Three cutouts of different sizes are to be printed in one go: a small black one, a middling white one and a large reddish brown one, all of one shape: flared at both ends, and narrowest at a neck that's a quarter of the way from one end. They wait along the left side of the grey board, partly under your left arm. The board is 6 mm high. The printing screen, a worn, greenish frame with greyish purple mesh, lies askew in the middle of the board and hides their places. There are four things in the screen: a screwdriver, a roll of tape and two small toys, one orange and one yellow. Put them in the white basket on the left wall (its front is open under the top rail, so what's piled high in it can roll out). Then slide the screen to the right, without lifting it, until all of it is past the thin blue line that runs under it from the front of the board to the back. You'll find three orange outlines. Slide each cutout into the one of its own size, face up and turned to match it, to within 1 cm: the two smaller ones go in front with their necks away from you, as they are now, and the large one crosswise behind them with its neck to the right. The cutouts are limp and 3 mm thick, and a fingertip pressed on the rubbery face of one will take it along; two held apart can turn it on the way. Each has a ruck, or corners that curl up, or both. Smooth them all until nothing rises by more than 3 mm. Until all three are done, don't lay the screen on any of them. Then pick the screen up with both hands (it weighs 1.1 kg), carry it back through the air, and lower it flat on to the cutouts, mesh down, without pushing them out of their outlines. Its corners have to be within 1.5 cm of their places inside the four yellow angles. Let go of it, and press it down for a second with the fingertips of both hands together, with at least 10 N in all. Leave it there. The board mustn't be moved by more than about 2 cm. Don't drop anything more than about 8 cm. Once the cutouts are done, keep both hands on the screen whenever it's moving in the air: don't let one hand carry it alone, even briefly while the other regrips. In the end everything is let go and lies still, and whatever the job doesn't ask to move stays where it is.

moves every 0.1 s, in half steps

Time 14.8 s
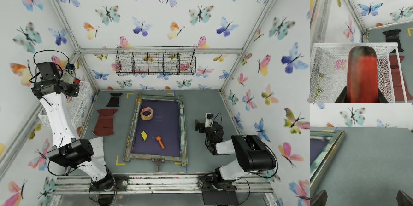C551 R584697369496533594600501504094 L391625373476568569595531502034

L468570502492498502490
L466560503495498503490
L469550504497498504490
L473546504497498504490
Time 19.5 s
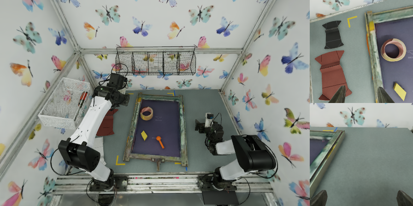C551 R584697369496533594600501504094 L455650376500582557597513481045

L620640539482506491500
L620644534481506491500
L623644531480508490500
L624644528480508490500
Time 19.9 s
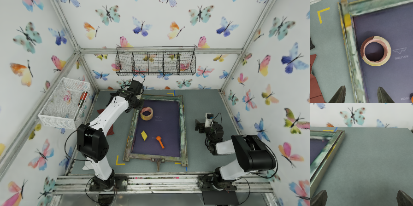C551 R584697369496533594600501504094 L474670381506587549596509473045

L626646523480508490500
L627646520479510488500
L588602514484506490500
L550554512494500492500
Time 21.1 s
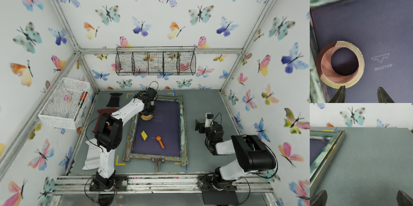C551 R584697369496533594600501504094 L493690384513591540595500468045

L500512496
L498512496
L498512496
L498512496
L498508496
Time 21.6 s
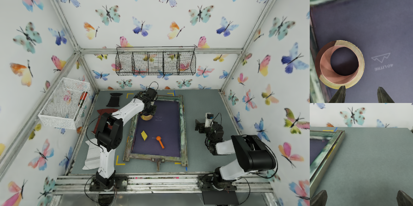C551 R584697369496533594600501504094 L493691384513591539595501468045

L499504498
hold
L503524507
L507550514
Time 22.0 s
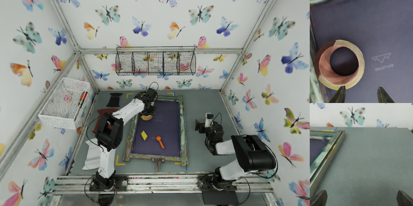C551 R584697369496533594600501504094 L493693384513591539595501468045

L510570522
L512578525
L513560527
L512540525505500497500
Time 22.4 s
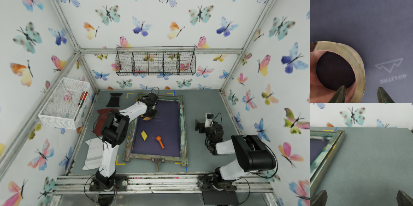C551 R584697369496533594600501504094 L494706386511592536595501468045

L511526524506502495500
L509522520
L507524514
L505526511
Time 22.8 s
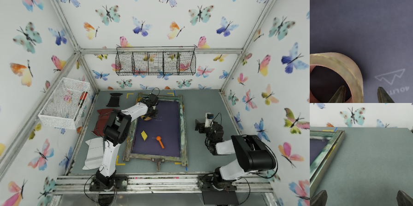C551 R584697369496533594600501504094 L496709389513591540595500468045

L502520504
L498516501
L498514496
L497512495
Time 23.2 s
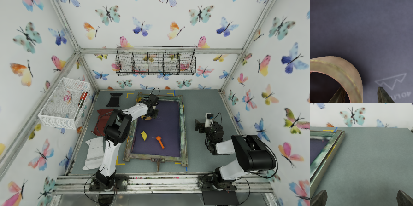C551 R584697369496533594600501504094 L496710390514590540595500468045

L497512495
L497512495
L497510495
L497510495
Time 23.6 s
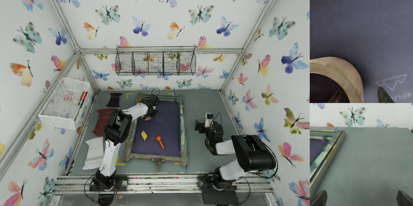C551 R584697369496533594600501504094 L496710390514590540595500468045

L497508493
L497508493
L497506493
L497506495
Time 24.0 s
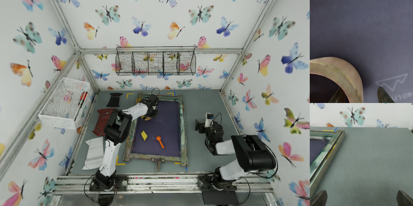C551 R584697369496533594600501504094 L496711390514591540594500467045

L497506495
L497506495
L497504495
L497504495
L497504495
L497504495
L497504495
L498504496
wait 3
L499500498499500503460
L499500498499500503460
L504500498500500500476
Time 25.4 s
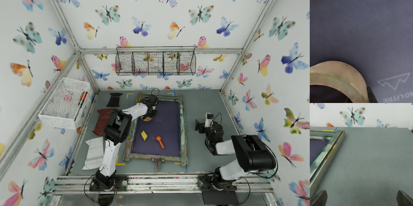C551 R584697369496533594600501504094 L495711390514591539595500467014

L501500502501498502487
L501500502501500502487
L501500502501500502487
L500460500
L499420498
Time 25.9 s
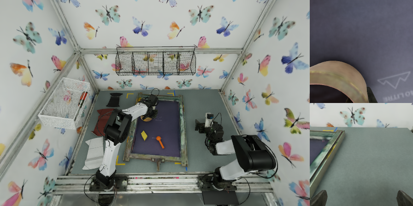C551 R584697369496533594600501504094 L495711388512592536595500467014

L497382499
L502346508511498495490
L488318512521492492490
L471300505530486493490
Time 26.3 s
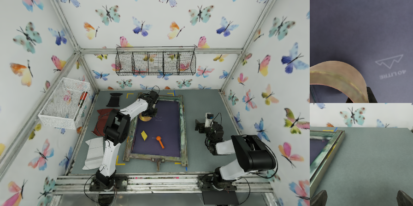C551 R584697369496533594600501504094 L493702384508596528595501468013

L438282490539474493490
L410272483548464495490
L385276477554454497490
L369292471553450499490
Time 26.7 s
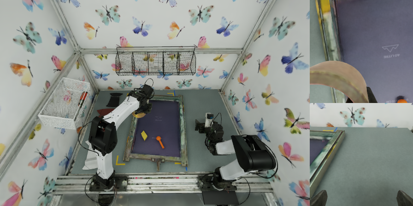C551 R584697369496533594600501504094 L481677378503591541598505481013

L364306469551446500490
L364314465549446501490
L362314461550446503490
L360312456550446503490
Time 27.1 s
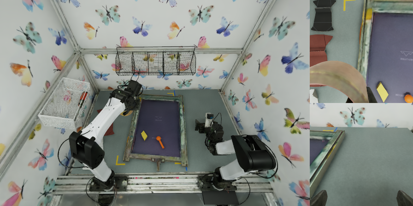C551 R584697369496533594600501504094 L462657370489585551599510505013

L361306453553446504490
L360298451555446505490
L357302450557446509490
L354314447556444511490
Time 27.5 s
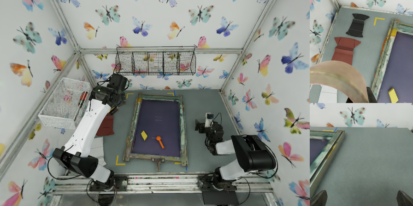C551 R584697369496533594600501504094 L444636364472576559595511530013

L352334453553438519490
L352348459552434526490
L352362468553430533490
L350370473553426537490
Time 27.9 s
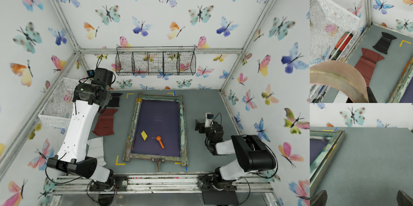C551 R584697369496533594600501504094 L424622360447563557580516557013

L350376478553424542490
L351374479554422543490
L394386481549442534490
L435398480546464523490
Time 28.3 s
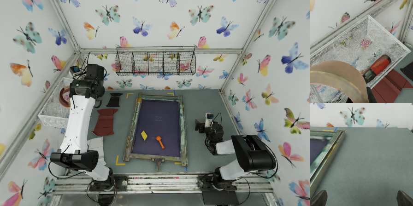C551 R584697369496533594600501504094 L405616360422548541557524579013

L470410479543480515490
L481418478538486511490
L483422479537488509490
L483424477537490507490
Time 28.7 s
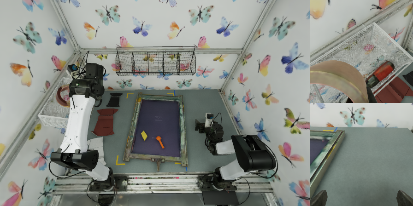C551 R584697369496533594600501504094 L404613360419543540553522582013

L488432479532492507490
L491446480527494505490
L493464486517496503490
L496486497509498500490
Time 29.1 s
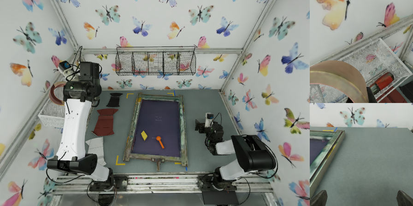C551 R584697369496533594600501504094 L402605356417535543549512586013

L499502507
L500510509
L502512508
L502512508
L502512508
L502512508
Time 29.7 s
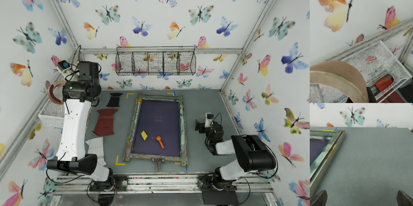C551 R584697369496533594600501504094 L402604357416534543549511587013

L503510507
L503508505
L503506501
hold
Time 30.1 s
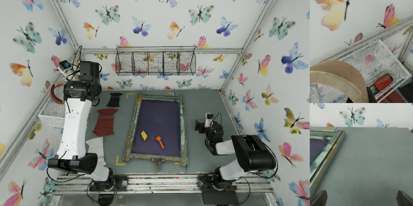C551 R584697369496533594600501504094 L402605358417535543549511586013

hold
hold
L488526499498494486490
L478552499500488471490
